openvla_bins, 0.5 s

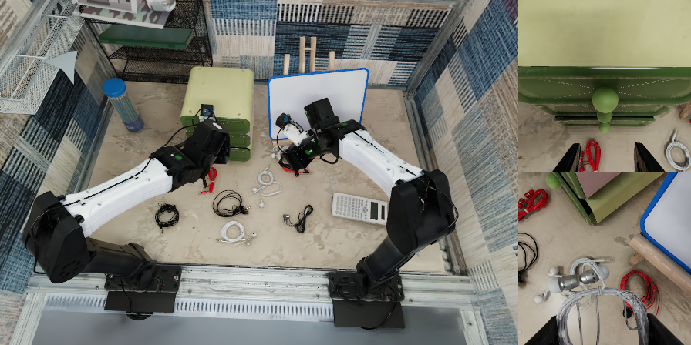R 89 -51 909, -49 16 86, 63 -62 47, 69. L -128 -88 858, 5 -39 92, 100 7 -2, 40. Camera 907, 1 -48 -88

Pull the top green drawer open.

128 128 128 128 128 128 180 129 122 132 128 128 129 111
